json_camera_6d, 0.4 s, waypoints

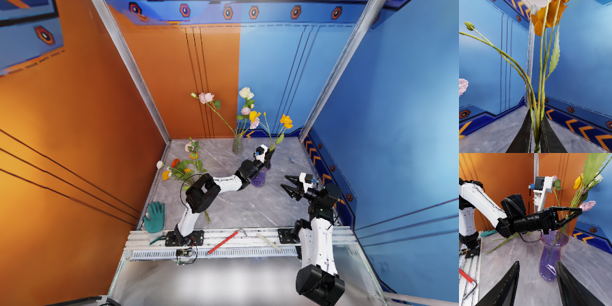R 277 141 694, -83 -41 37, 56 -65 52, 55. L 229 -14 755, 72 -68 13, 62 55 -56, 11. Camera 878, -1 -64 -77
{"right": {"position": [0.277, 0.141, 0.694], "rotation": [-0.024, -0.642, -0.766, 0.556, -0.646, 0.524], "gripper": 0.055}, "left": {"position": [0.229, -0.014, 0.755], "rotation": [-0.312, -0.481, -0.819, 0.620, 0.550, -0.559], "gripper": 0.011}}

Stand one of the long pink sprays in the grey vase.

{"right": {"position": [0.277, 0.141, 0.694], "rotation": [-0.023, -0.649, -0.761, 0.556, -0.641, 0.530], "gripper": 0.055}, "left": {"position": [0.229, -0.004, 0.767], "rotation": [-0.293, -0.509, -0.809, 0.621, 0.542, -0.566], "gripper": 0.000}}
